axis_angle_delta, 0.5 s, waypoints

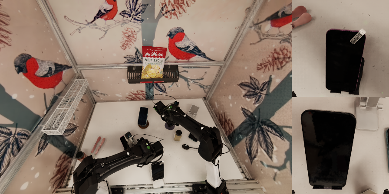R 418 -143 171, 47 -43 -77, -61 -79 7, 92. L 218 151 177, 58 45 -68, 61 -79 -1, 93. Camera -59 63 893, 69 -1 -72, -3 -100 -1

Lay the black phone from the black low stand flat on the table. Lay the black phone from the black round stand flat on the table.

right position: 1.3 1.4 3.2; rotation: -0.03 -0.99 -0.11 7.6; gripper: 9.3
left position: 0.1 0.0 0.0; rotation: -0.21 -0.47 -0.86 0.3
